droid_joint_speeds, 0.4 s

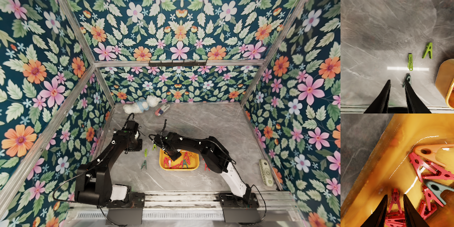R joints 58 132 103 -65 12 113, 254 36 26, 13 -17 -98, -81 -59 -1, 32. L joints -8 79 53 -52 -1 -9, 267 276 103, 19 0 -98, 3 -100 0, 27. Camera -109 54 904, 63 1 -77, 0 -100 -1

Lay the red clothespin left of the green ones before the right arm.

[0.01, 0.04, 0.02, 0.00, 0.03, -0.01, 0.65, 0.00, 0.00, 0.00, 0.00, 0.00, 0.00, 0.71]
